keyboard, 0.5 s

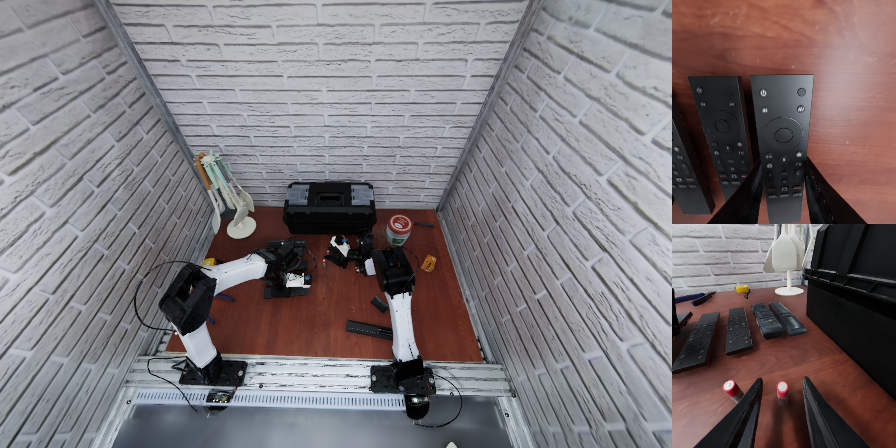R -36 897 574, -93 24 29, 30 1 95, 42. L -197 897 398, 12 99 3, 8 3 -100, 41. Camera 932, 0 77 64, 100 1 0

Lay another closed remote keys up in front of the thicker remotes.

R> f1 L> d1 w2 x11
